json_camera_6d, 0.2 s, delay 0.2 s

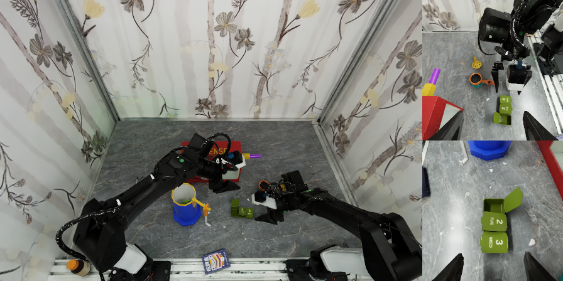R 184 274 849, -73 39 56, 8 -77 63, 68. L 82 130 745, 83 33 45, 3 78 -62, 70. Camera 891, 1 -63 -77
{"right": {"position": [0.184, 0.274, 0.849], "rotation": [-0.677, -0.504, -0.536, 0.075, -0.772, 0.631], "gripper": 0.068}, "left": {"position": [0.082, 0.130, 0.745], "rotation": [0.562, -0.528, -0.636, 0.027, 0.781, -0.624], "gripper": 0.070}}

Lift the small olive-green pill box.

{"right": {"position": [0.175, 0.279, 0.858], "rotation": [-0.678, -0.504, -0.535, 0.078, -0.773, 0.630], "gripper": 0.068}, "left": {"position": [0.081, 0.130, 0.745], "rotation": [0.563, -0.528, -0.635, 0.027, 0.780, -0.625], "gripper": 0.070}}
